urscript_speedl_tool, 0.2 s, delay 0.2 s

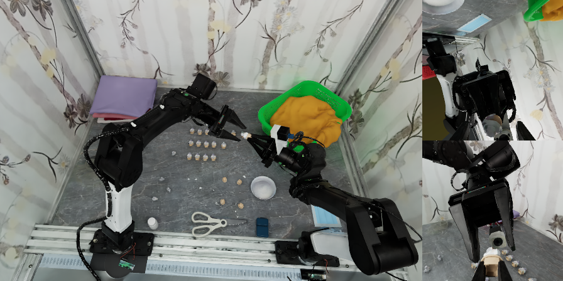R 144 637 440, -85 -8 53, 53 -1 85, 13. L 103 637 464, 87 36 -33, 45 -32 83, 38. Camera 877, 1 83 56, 100 -2 0

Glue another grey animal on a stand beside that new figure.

speedl(in_tool([-0.041, 0.019, 0.005, -0.20, -0.10, 0.04]), a=5) # right
rq_move(236) # right
speedl(in_tool([0.025, -0.062, -0.072, 0.06, 0.31, -0.02]), a=5) # left
rq_move(150) # left
